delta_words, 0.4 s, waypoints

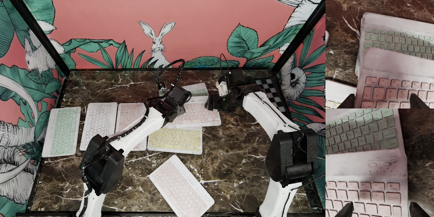R 213 773 425, -31 91 28, 95 32 0, 66. L 22 757 411, 6 83 55, 94 -23 25, 66. Camera 865, -1 88 48, 100 2 0

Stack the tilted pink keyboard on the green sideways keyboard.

R left 61 up 2 away 66 tipaway 4 ccw 4 tipleft 6 close 1 L right 29 down 11 away 55 tipaway 2 cw 4 tipright 8 close 1
